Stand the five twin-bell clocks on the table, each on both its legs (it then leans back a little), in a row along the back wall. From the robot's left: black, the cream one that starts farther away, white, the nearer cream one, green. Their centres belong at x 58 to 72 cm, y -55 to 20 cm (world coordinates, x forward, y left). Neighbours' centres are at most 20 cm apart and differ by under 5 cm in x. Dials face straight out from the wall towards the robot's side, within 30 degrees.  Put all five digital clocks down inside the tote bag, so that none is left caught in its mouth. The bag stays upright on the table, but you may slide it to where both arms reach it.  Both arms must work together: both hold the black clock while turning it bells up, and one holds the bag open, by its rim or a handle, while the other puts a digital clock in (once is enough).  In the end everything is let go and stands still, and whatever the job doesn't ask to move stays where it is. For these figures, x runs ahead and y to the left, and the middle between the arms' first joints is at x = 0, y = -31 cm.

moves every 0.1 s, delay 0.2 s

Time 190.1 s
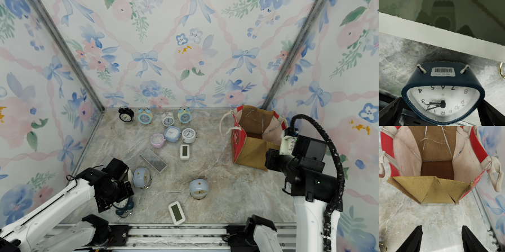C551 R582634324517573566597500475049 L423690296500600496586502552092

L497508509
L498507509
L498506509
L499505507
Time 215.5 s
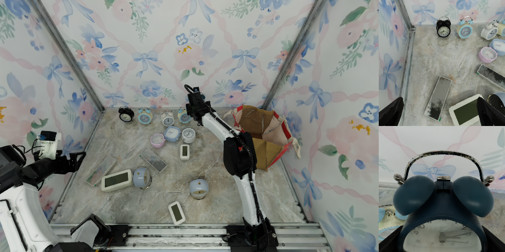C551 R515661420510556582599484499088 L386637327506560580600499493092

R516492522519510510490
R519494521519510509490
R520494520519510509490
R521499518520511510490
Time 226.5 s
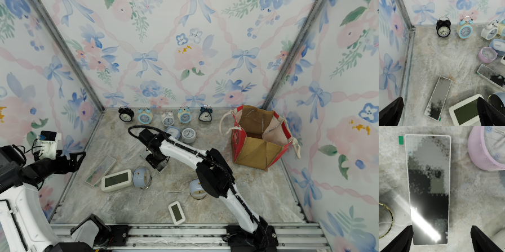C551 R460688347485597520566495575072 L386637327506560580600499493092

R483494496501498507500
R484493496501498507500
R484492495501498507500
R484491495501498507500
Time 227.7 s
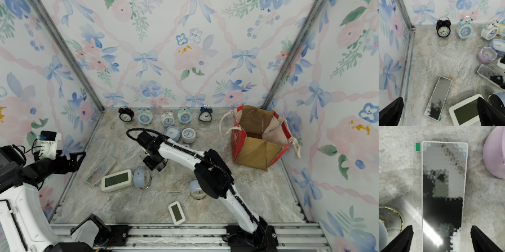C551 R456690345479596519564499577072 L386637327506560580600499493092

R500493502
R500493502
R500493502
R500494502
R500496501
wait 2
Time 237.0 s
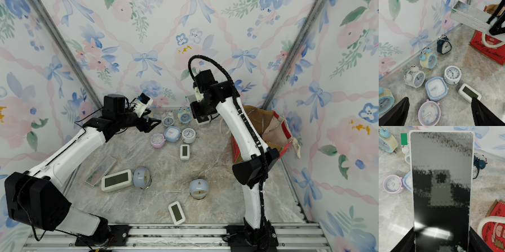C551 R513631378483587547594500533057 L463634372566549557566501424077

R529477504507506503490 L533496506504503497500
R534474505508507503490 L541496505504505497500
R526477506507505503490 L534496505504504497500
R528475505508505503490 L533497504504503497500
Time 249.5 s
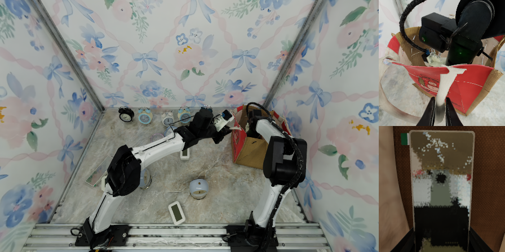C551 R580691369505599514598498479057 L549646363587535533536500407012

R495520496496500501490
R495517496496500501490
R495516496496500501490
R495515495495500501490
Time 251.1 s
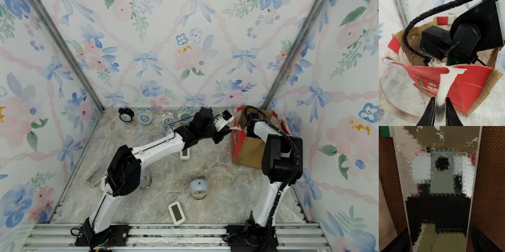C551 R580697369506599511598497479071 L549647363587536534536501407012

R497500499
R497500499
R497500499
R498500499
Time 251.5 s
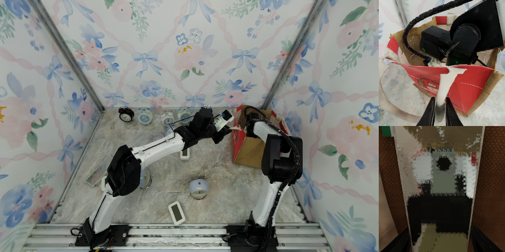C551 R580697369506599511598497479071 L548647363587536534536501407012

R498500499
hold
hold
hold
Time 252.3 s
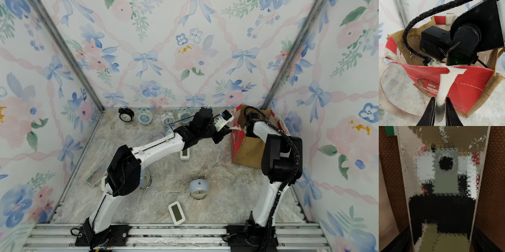C551 R579697369504599511598498479071 L548647363587536534536500407012

R501486499
R501471500
R502456503
R503451507504500499500
R505444508506500498500
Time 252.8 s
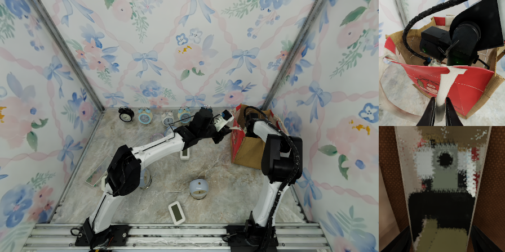C551 R578695366503600507598499479071 L549647363587536533536500407012

R506438508507501497500
R508431509507501497500
R508441508508501496500
R509442506508501496500
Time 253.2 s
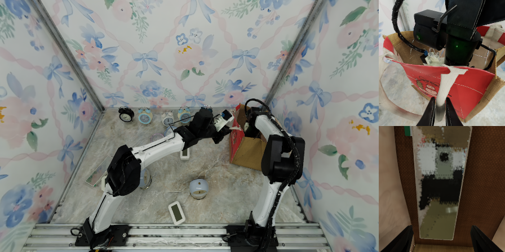C551 R577685367501600504598500480071 L549647363587536533536499407012

R509442503507502496500
R510436504508502496500
R511446505508502496500
R512448503509502496500 L501500499501500500540
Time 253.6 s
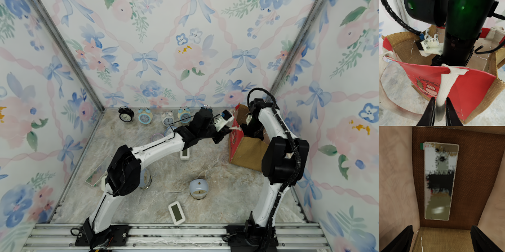C551 R577672368501600506598500481071 L548647363587536534536499407012

R516447502511503495500 L501499499501500500540
R519440503513503494500 L502494501503501498540
R520448503512503493500 L507471505509501492521
R521445500514503492500 L509458507512501489515
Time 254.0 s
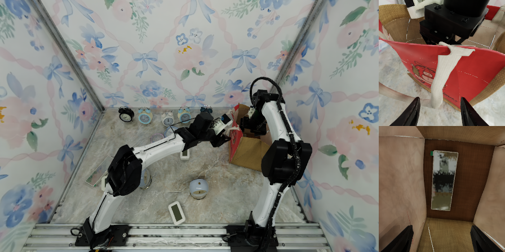C551 R575661369499600510598503482071 L546656361583546530537494407052

R522443497515503492500 L509457507512501489505
R523437496518504492500 L508458507511501490500
R522445499517504492500 L508461506510501491500
R522444494517504491500 L506468504508501492500
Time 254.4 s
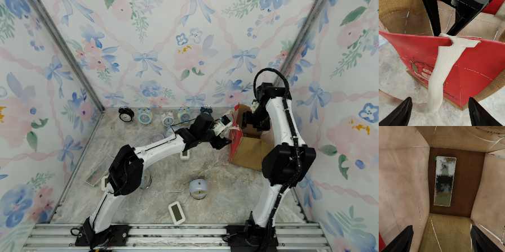C551 R575650369499599516598504482071 L547656361583546531537495407070

R523444490518504491500 L503478502506500494500
R525440487519504491500 L501487500503500497500
R525448490518504491500 L500492499
R525448486518504491500 L499495498
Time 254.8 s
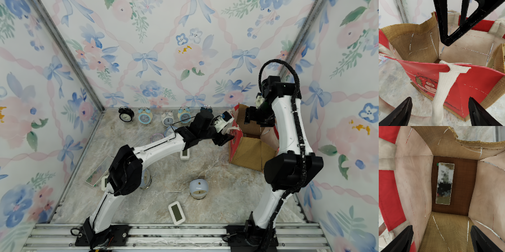C551 R575639367500597526598505482071 L549649363586538533536499407070

R524450483518505491500 L498496499
R524448479518505491500 L498498499
R525452471519505491500 L495499498
R525458466519505491500 L492502497
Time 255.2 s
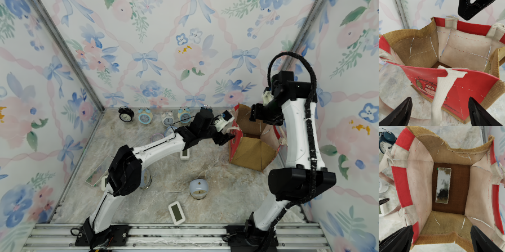C551 R576627361502593537598505482071 L549647363587536533536500407070

R523469474516505491500 L492505498
R522480478516505491500 L487502497
R521493480515505490500 L482500496
R522500480513505491500 L479499496
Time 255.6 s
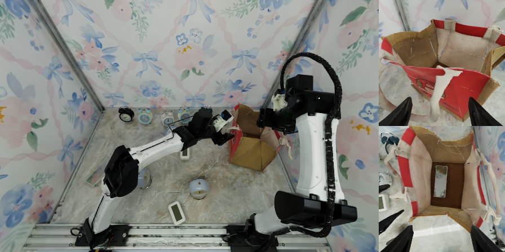C551 R577620349503589545598506481071 L547645361587536533536500407070

R521497480516505490500 L477493495
R521496482519505489500 L474491495
R520502478518505489500 L470492495
R520494488517505489500 L477496499
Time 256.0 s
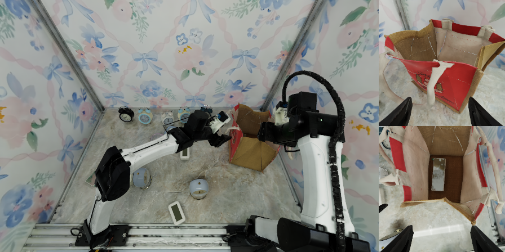C551 R578627338504588547598506480071 L542643357587537533536500407070

R520492491518505489500 L474494499
R519496490518505489500 L468495497499500502500
R519500486517506489500 L465498496498500503500
R518493490516506489500 L460499502499499505522
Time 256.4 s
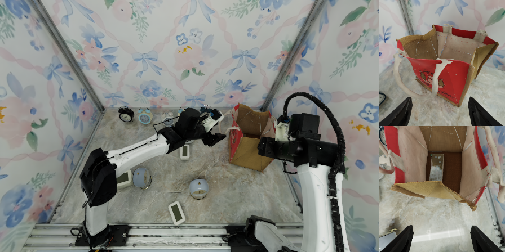C551 R577633329506585553598505480071 L534638355587535534536501407070

R518486497516505489500 L458505506499499508522
R519486502514505490500 L458516508497499510512
R520486504512506490500 L458527510496498513500
R519483507511506491500 L457533511496498515500
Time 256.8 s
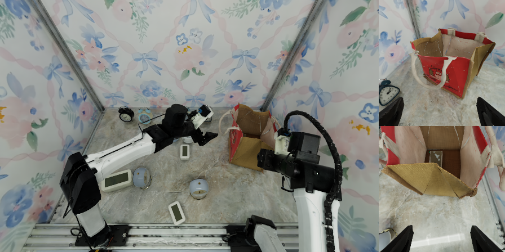C551 R577638322508581558598505480071 L522631356586534538539505408091

R519481508511506491500 L456536512496497516500
R519481508510506491500 L466531508495498513500
R519482507510506491500 L465530507495499512500
R519482507509506491500 L462530506495499513500
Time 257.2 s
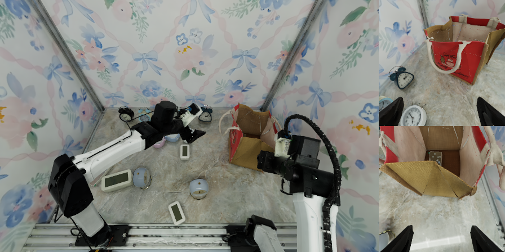C551 R577638322509580560598505480071 L510634360580542542542510410091

R518483506508505492500 L454532508495498514500
R514487506506504494500 L463529505495498512500
R509491505504502496500 L464529501494499512500
R504494503503501497500 L462530499494499513500
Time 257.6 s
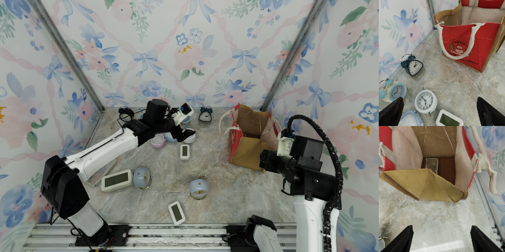C551 R580636323514576563597502477071 L499637364574549545544515411091

R501496502 L454532500493498514500
R500498500 L461529501493498511500
L461529498493499512500
L460531494492499512500
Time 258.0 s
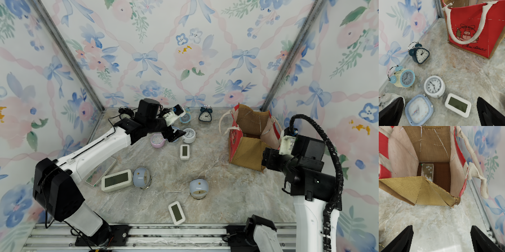C551 R582634324518573565597499475071 L488640365568556547544519412091

L454533493492499514500
L461529494492499511500
L462528492492499511500
L460531488491500511500
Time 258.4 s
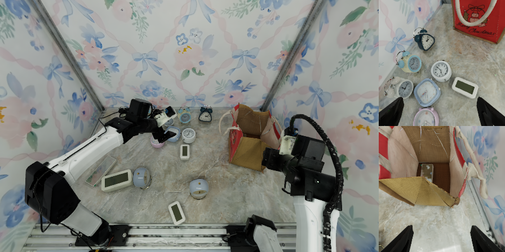C551 R582634324518573566597499475071 L477643366562562548544522413091

L453533486490499512500
L462529489491499510500
L464528486490500510500
L462529482489500510500
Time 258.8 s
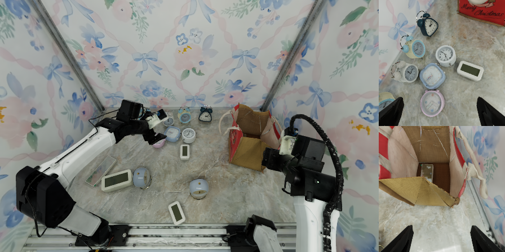C551 R582634324518573566597499475071 L465647365555568548544525414091

L454532479488499511500
L463529481489499509500
L465528478489500509500
L464529476488501509500
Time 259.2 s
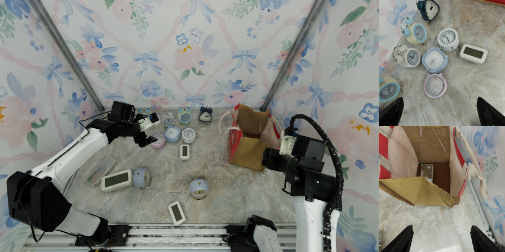C551 R582634324518573566597499475071 L455650362549574546543526413091

L457532472487500510500
L466528477488500508500
L469528472487501507500
L468528469486502507500
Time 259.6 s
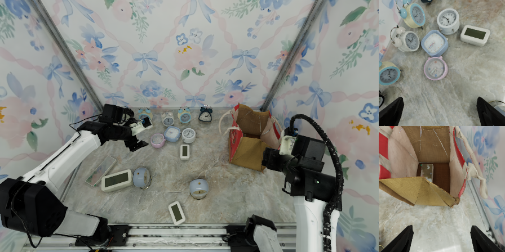C551 R582634324518573566597499475071 L444654358543579544541526413091

L461531464485501507500
L470527469486501505500
L473527466485502505500
L474527463485502505500
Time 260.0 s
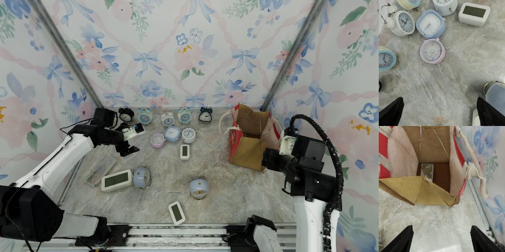C551 R582634324518574565597499475071 L434658353538584540539525411091

L468530457483502505500
L475525462485501503500
L478525460485502502500
L479526456484503502500
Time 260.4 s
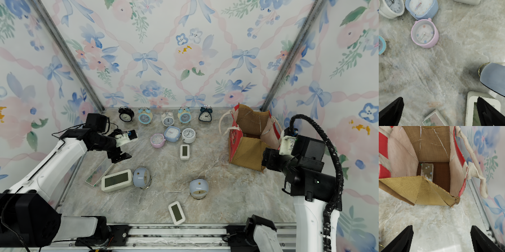C551 R582634324518574565597499475071 L426662346533588535537521410091

L476528450482502502500
L483523459484502501500
L486525457484503500500
L487527456484503499500
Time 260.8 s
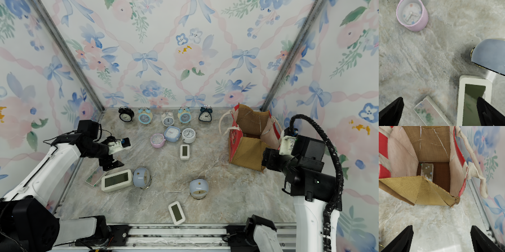C551 R582634324518574565597499475071 L418666337530591529535517408091

L486529453483502498500
L491523460485502498500
L495522466486502498500
L498522470487502497500
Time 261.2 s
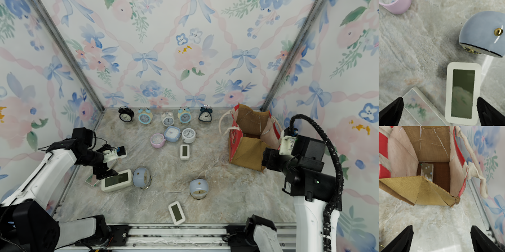C551 R582634324518574565597499475071 L413671329529593522533512407091

L498523472487500497500
L499521474488500497500
L500518478490500497500
L500516480491499497500
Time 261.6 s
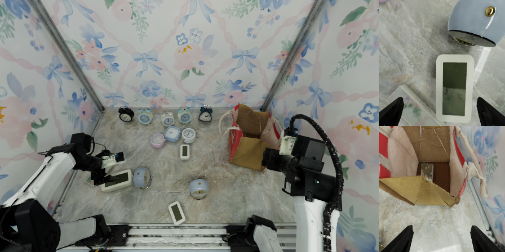C551 R582634324518574565597499475071 L412676324529594518531508405091

L500515483491499497500
L501516484491499497500
L502517485491499497500
L502517485491499496500
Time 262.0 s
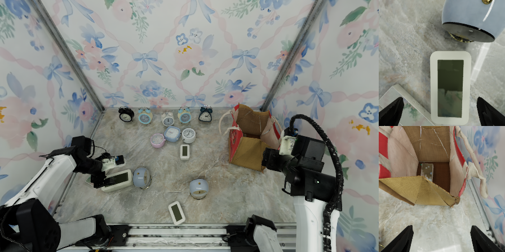C551 R582634324518574565597499475071 L411678322529594516530507405091

L502514485491498496500
L502512486491498496500
L503511485490498496500
L503510485490498496500
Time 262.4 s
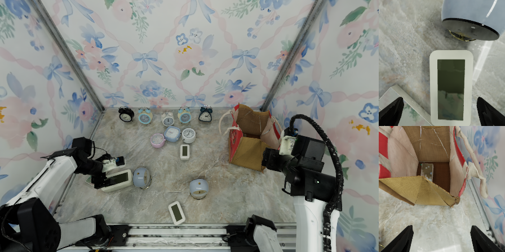C551 R582634324518574565597499475071 L411680322528594517530508405091

L503510484489498496500
L503509485490498496500
L504507488492499497500
L503503491495499498500
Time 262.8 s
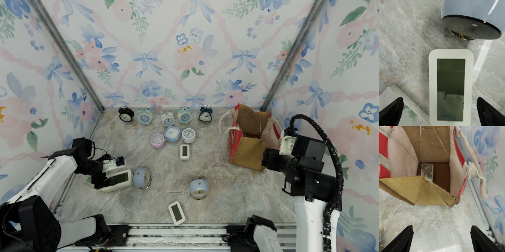C551 R582634324518574565597499475071 L410681321529595515531506405091

L503500495
L502500498
hold
hold
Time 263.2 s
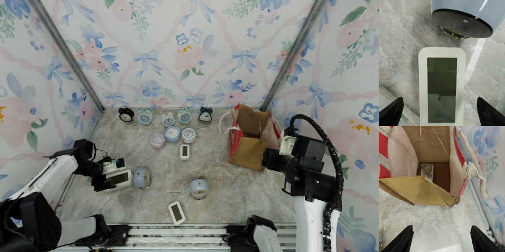C551 R582634324518574565597499475071 L411683319530595510531500405091

hold
L497501499500500502500
L493502498499501504500
L489503497498501507500
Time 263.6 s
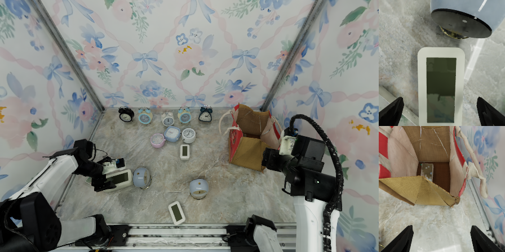C551 R582634324518574565597499475071 L411683318530595509532499405091

L485504496498501509500
L483504496498501510500
L483504495498501510500
L485504496498501509500
L486504495498501509500
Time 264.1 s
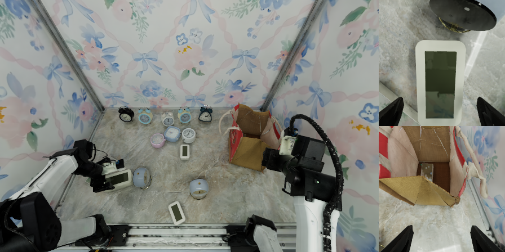C551 R582634324518574565597499475071 L409683318526596508532499405091

L485504496498502509500
L486503496498502508500
L488502497499502507500
L490502498499502505500
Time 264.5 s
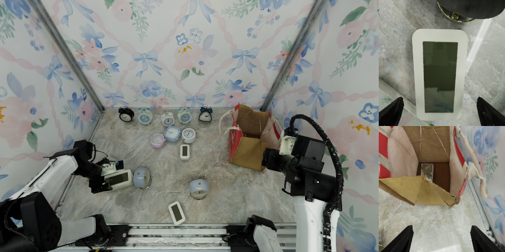C551 R582634324518574565597499475071 L406684316520598506532499405091

L492501498499502504500
L493501499499501504500
L494501499499501504500
L494501499500501504500
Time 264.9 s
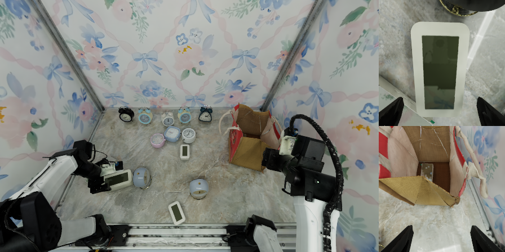C551 R582634324518574565597499475071 L405685316518598505532499405091

L495500500500501503500
L497500500
hold
hold
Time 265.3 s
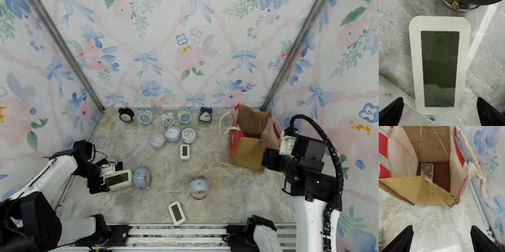C551 R582634324518574565597499475071 L404685316516599504531499405091

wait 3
L504499503501500497500
L508499504502500495500
L513499505503501492500
L517499507504501490500
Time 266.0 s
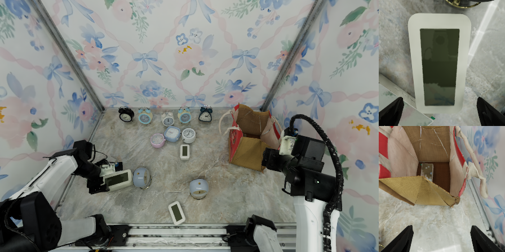C551 R582634324518574565597499475071 L404685316515599504531499405091

L518500507504501490500
L517500507504500490500
L515500506503500491500
L515499507503500491500
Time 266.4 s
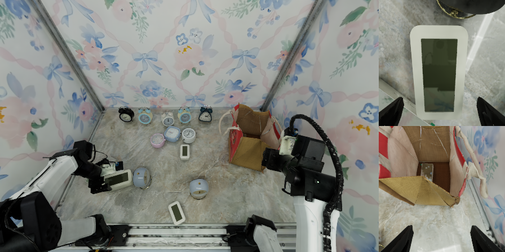C551 R582634324518574565597499475071 L406685316521598506531499405091

L515499507503500491500
L515500506503500492500
L513500505502500493500
L511500504502500495500
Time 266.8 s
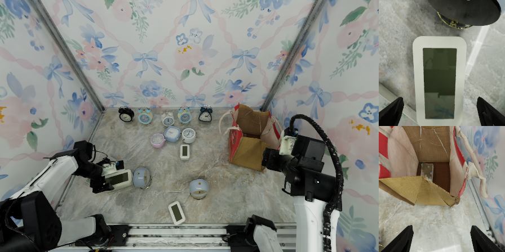C551 R582634324518574565597499475071 L409685317526596508531500405091

L509499504502500496500
L508499504501500496500
L508499504501500496500
L507499504501500496500
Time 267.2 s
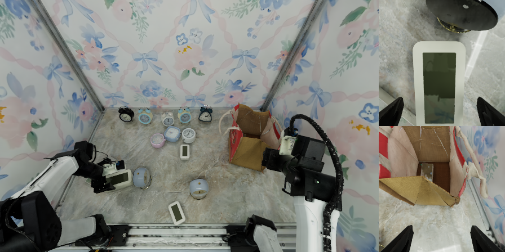C551 R582634324518574565597499475071 L410685317528596509530500405091

L506499503501500497500
L504500502
L502500502
hold
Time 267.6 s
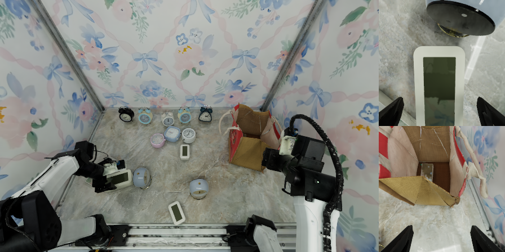C551 R582634324518574565597499475071 L411685318531595509530500405091

hold
hold
hold
L496500498499500503500
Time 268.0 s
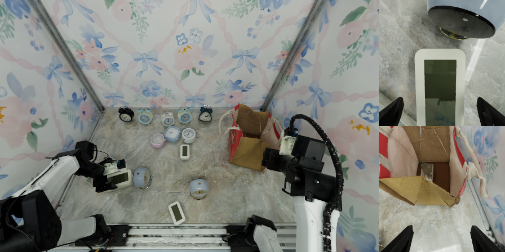C551 R582634324518574565597499475071 L412685319532594510530500405091

L492500497499500505500
L487500496498500508500
L483500495497500510500
L482499494497500511500
L482498494497500510500
L484497495497500509500
L484496496498500509500
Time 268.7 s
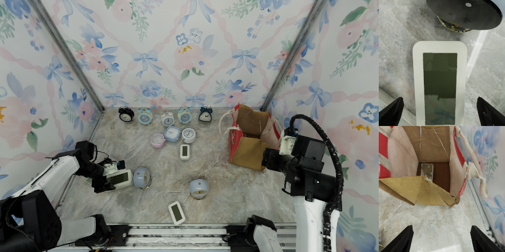C551 R582634324518574565597499475071 L409686318526596508530499405091

L484496496498500510500
L484496497498500509500
L486495498499500508500
L489494499499501506500
